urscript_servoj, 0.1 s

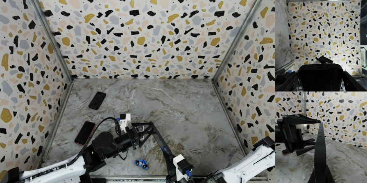R joints 117 56 37 -6 89 21, 61 -60 291, 89 45 1, 45 -89 7, 10. L joints -60 49 27 26 4 -90, 154 7 309, 44 -90 8, -5 6 100, 74. Camera -138 62 889, 65 -1 -76, 0 -100 1
servoj([2.0435, 0.9721, 0.6497, -0.1015, 1.5607, 0.3612]) # right
rq_move(226) # right
servoj([-1.0428, 0.8635, 0.4778, 0.4575, 0.0675, -1.5636]) # left
rq_move(52) # left

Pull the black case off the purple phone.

servoj([2.0466, 0.9749, 0.6522, -0.1090, 1.5367, 0.3624]) # right
rq_move(255) # right
servoj([-1.0227, 0.9178, 0.5040, 0.4865, 0.1089, -1.5676]) # left
rq_move(89) # left
